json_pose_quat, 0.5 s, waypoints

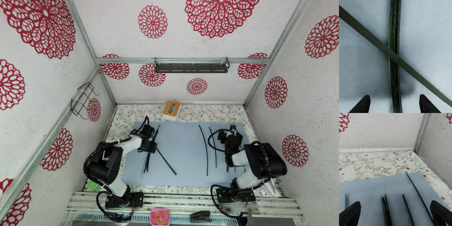R 351 -357 100, 90 -34 -26, -33 -94 10, 93. L 295 185 29, 27 -8 -96, -28 -96 0, 66. Camera -155 46 901, 66 -1 -75, -4 -100 -2
{"right": {"position": [0.351, -0.357, 0.100], "rotation": [0.140, 0.786, -0.103, 0.593], "gripper": 0.093}, "left": {"position": [0.295, 0.185, 0.029], "rotation": [0.021, 0.980, -0.139, 0.143], "gripper": 0.066}}

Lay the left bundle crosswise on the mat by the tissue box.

{"left": {"position": [0.302, 0.182, 0.018], "rotation": [0.022, 0.978, -0.123, 0.165], "gripper": 0.064}}
